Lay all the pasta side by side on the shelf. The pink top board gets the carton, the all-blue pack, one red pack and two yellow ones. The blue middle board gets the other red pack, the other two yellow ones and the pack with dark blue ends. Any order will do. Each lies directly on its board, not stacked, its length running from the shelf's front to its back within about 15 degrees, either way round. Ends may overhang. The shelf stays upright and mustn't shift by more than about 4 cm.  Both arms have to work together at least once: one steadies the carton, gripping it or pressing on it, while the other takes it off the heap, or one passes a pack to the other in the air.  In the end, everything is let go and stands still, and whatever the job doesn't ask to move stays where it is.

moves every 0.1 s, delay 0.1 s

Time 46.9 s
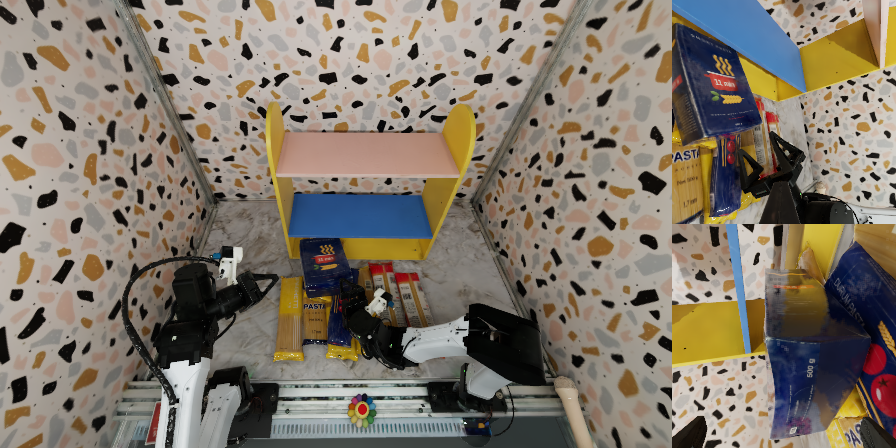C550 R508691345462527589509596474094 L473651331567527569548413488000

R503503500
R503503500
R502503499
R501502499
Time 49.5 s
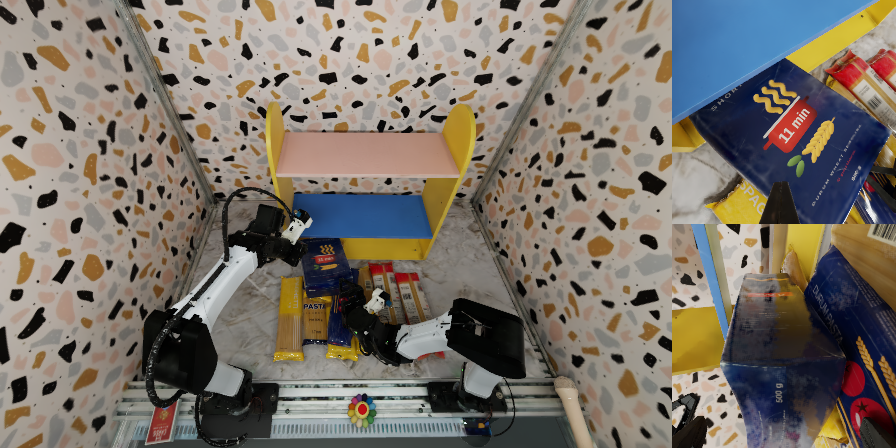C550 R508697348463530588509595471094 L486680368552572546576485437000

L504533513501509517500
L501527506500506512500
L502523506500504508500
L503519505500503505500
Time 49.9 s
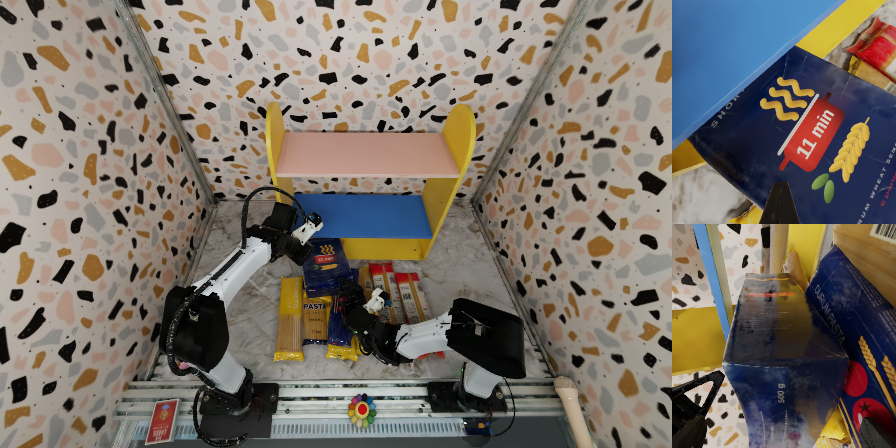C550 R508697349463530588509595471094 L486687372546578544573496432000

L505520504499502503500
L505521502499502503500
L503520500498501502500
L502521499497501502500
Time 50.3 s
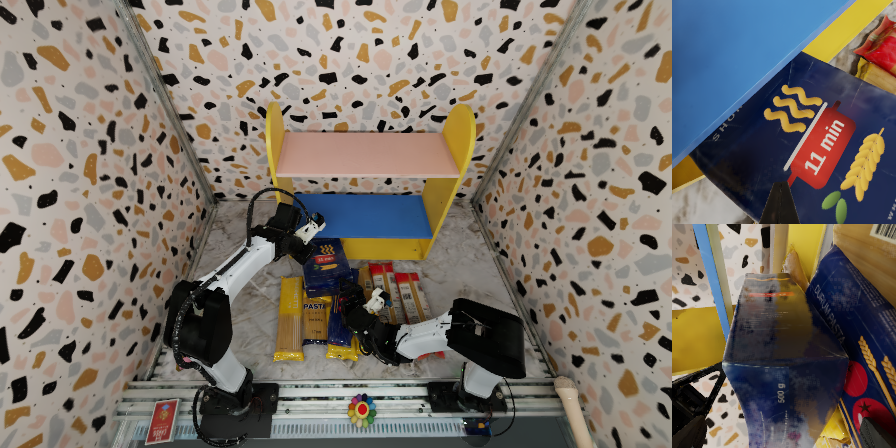C550 R508697349463530588509595471094 L488689374546577545572498431000

L502524497496501503500
L502527494494501503500
L501527492494501504500
L500525491494501503500
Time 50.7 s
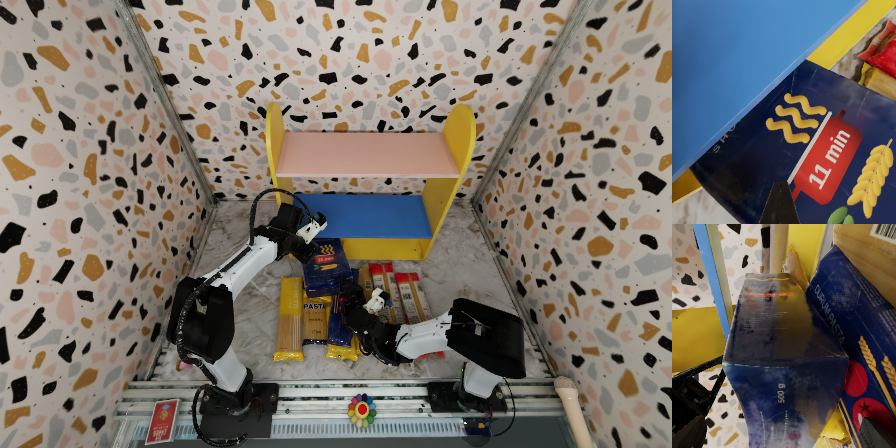C550 R508697349463530588509595471094 L489691376546576545572499430000

L499523490494500503500
L498522490494500503500
L498521490494500503500
L498521490494501503500
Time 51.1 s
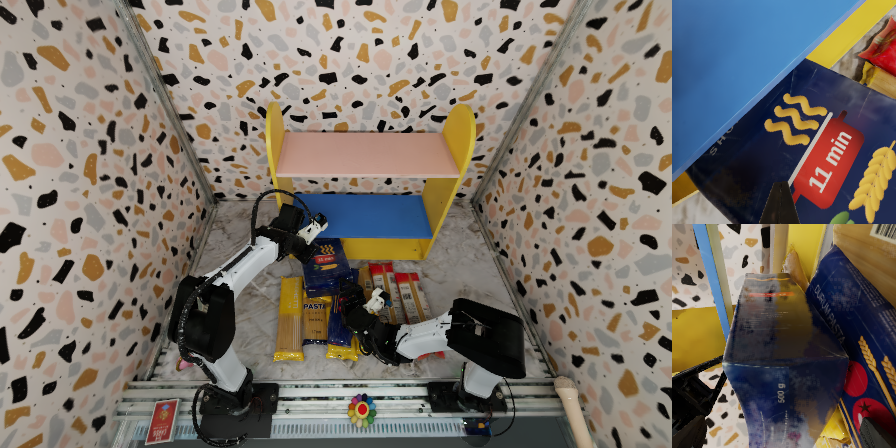C550 R508697349463530588509595471094 L489691376545577546572499430000

L498521490494501503500
L498518491494500502500
L499511494496500502500
L499504496
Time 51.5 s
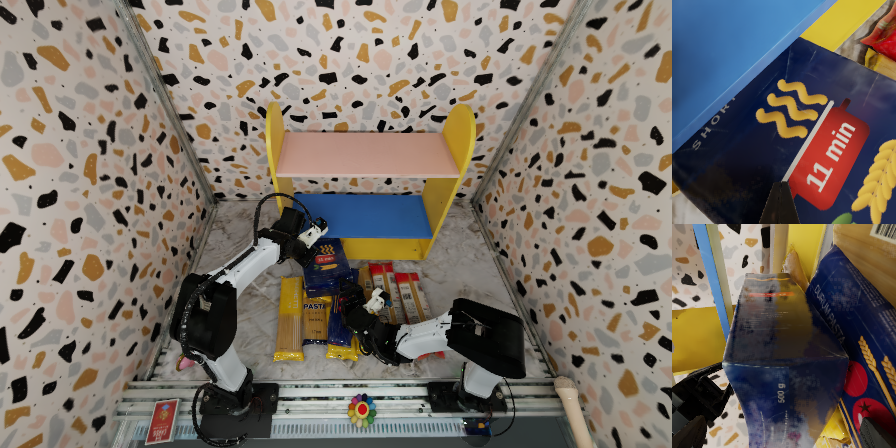C550 R508697349463530588509595471094 L489696374544579542572497430000

L499502497
L499501497
L499501497
L499501497
L500501497
L500501498
L500501498
L500501498
L500501498
L500501498
L500501498
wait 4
R500500501 L500502499
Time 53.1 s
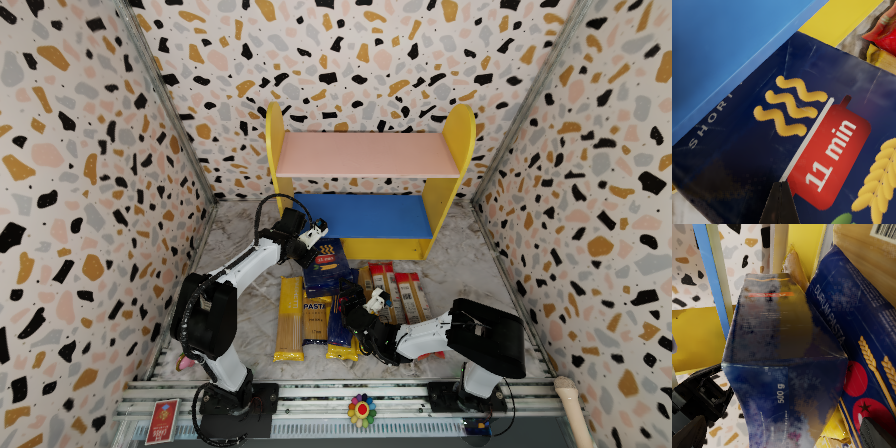C550 R508697349463530588509595471094 L489696374543580542572498430000

R499501502 L501504499
R498501506 L501505498498500500500
R496502509 L501507498
R493504512 L501507498
R491506513 L501507498
R489505514500497499500 L501507498
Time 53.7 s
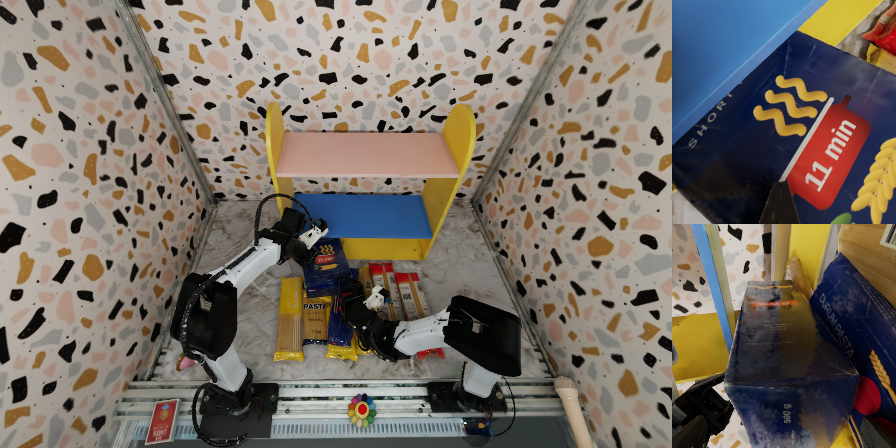C550 R508697353465530589508595471094 L489696374543580542572498430000

R488503516500497500500 L501507498
R487502516501497500500 L501507498
R486503516501496500500 L501506498
R487503515501496500500 L501506498
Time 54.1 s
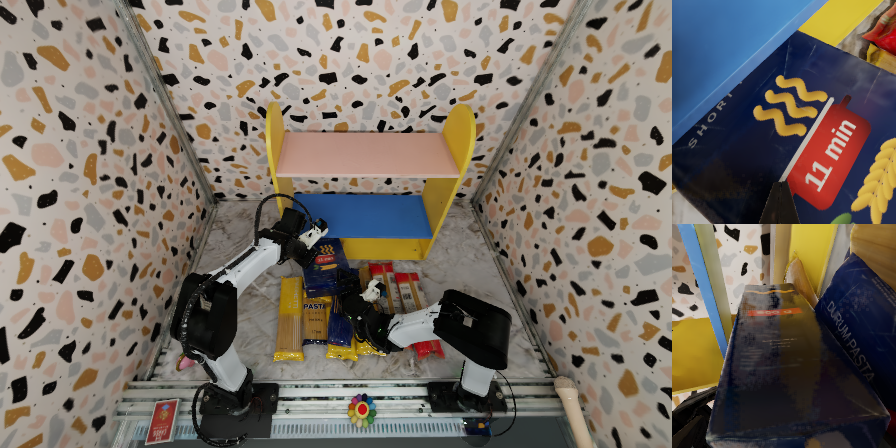C550 R505698359465530589507595471094 L489696374543580542572497431000

R488504514500496499500 L501506498
R490504510500497499500 L501506498
R491505508500497499500 L501506498
R492505506500497498500 L501505499
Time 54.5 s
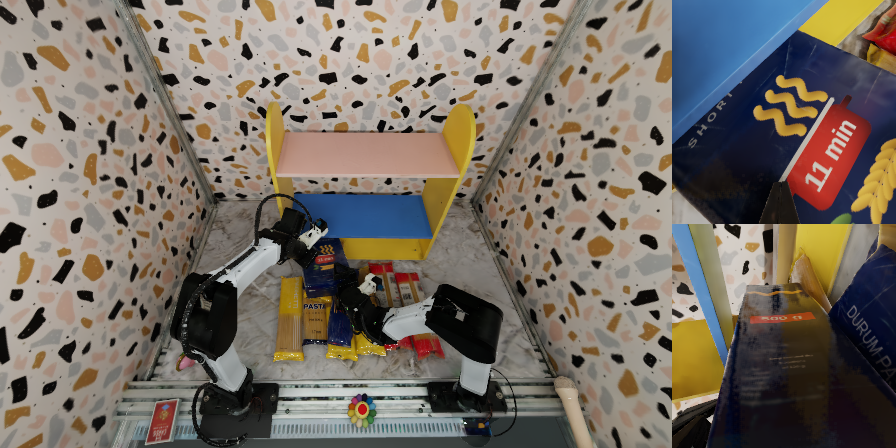C550 R503698363465530589507595471094 L488696374543580542572497431000

R492505508500497498500 L501505498
R493505508500497498500 L501505498
R494505508 L501505498
R494505508 L501505497
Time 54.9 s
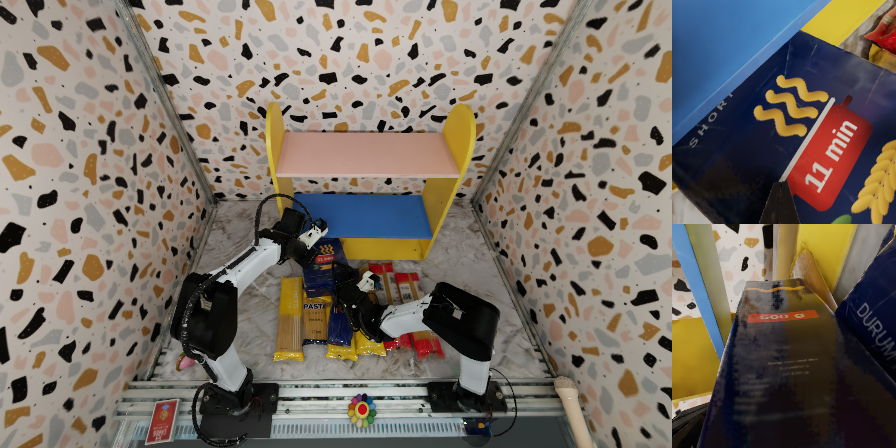C550 R502698365463530588508595471094 L488696374543580542572498431000

R496505506 L501505497
R497505505 L502505497
R498504504 L501505497
R498504504 L501505497
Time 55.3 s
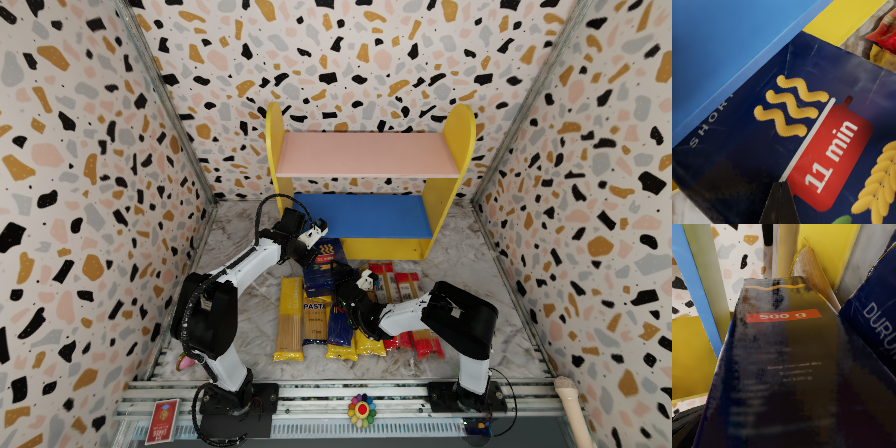C550 R501698365463530588508595471094 L488697374543580543573498431000

R498504503 L501505497
R498504503 L501505497
R498504503 L501505497
R499504502 L501505496
R500504502 L501505496
